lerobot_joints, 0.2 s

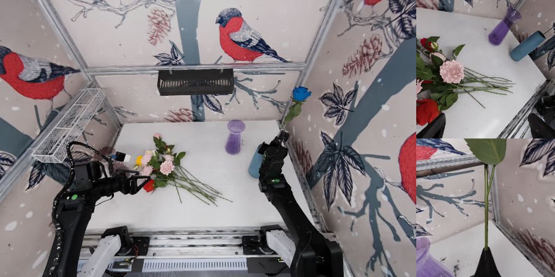R joints 5 58 36 19 31 9, 356 -358 289, 90 -43 -6, -43 -89 -14, 0. L joints 9 43 49 -52 49 7, 209 208 247, 56 -67 -49, -49 -74 46, 94. Camera -120 -74 871, 64 1 -77, -1 -100 -2
{"right_j1.pos": 4.7, "right_j2.pos": 58.0, "right_j3.pos": 36.1, "right_j4.pos": 19.3, "right_j5.pos": 30.9, "right_j6.pos": 9.2, "right_grip.pos": 0, "left_j1.pos": 9.4, "left_j2.pos": 43.0, "left_j3.pos": 48.8, "left_j4.pos": -52.3, "left_j5.pos": 49.0, "left_j6.pos": 7.1, "left_grip.pos": 100}

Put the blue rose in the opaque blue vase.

{"right_j1.pos": 6.2, "right_j2.pos": 59.4, "right_j3.pos": 32.8, "right_j4.pos": 26.7, "right_j5.pos": 32.8, "right_j6.pos": 10.0, "right_grip.pos": 0, "left_j1.pos": 9.4, "left_j2.pos": 43.0, "left_j3.pos": 48.8, "left_j4.pos": -52.3, "left_j5.pos": 49.0, "left_j6.pos": 7.1, "left_grip.pos": 100}
